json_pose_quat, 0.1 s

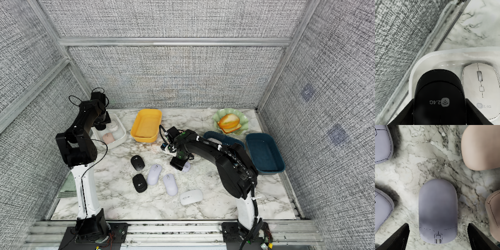R 304 -20 49, 7 12 -99, 89 -46 1, 74. L 542 480 85, 25 47 -85, 56 -78 -27, 60. Camera -59 -53 797, 64 0 -77, 0 -100 0
{"right": {"position": [0.304, -0.020, 0.049], "rotation": [0.034, -0.851, -0.519, -0.064], "gripper": 0.074}, "left": {"position": [0.542, 0.480, 0.085], "rotation": [0.199, -0.924, -0.263, -0.193], "gripper": 0.060}}

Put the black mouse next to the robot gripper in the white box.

{"right": {"position": [0.307, -0.017, 0.018], "rotation": [0.033, -0.851, -0.520, -0.058]}, "left": {"position": [0.545, 0.488, 0.046], "rotation": [0.197, -0.923, -0.263, -0.202], "gripper": 0.035}}
